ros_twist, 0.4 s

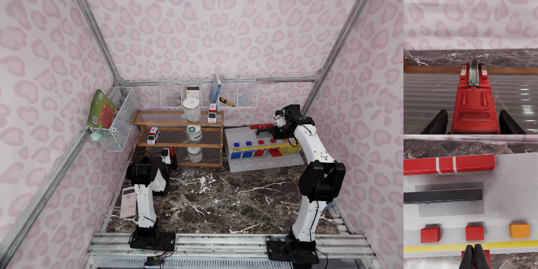R 504 -298 195, 50 7 -86, 12 -99 -1, 0. L 445 309 52, 99 3 -16, 3 -100 0, 53. Camera -133 25 898, 66 9 -74, 8 -100 -5

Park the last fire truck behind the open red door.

right_twist: {linear: {x: 0.001, y: 0.001, z: -0.001}, angular: {x: 0.00, y: 0.00, z: 0.00}}
right_gripper: {position: 0.000}
left_twist: {linear: {x: 0.003, y: 0.002, z: 0.003}, angular: {x: 0.01, y: -0.01, z: 0.00}}
left_gripper: {position: 0.047}
